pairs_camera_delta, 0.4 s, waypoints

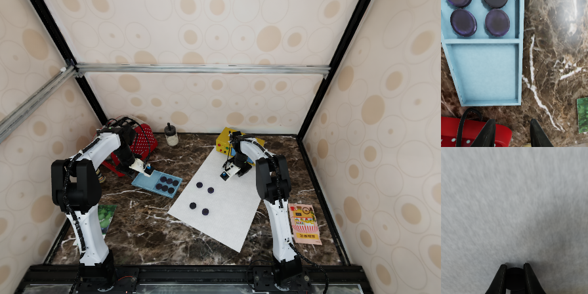R 90 136 988, -3 66 75, -66 -58 48, 20. L -392 123 890, -1 68 73, -32 69 -65, 35. Camera 845, 2 -67 -74

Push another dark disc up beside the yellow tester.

R: position x=+2 y=+6 z=-1 rotation rx=-1.1 ry=+1.0 rz=-0.3 grip=-1 | L: position x=+0 y=+0 z=+0 grip=+1
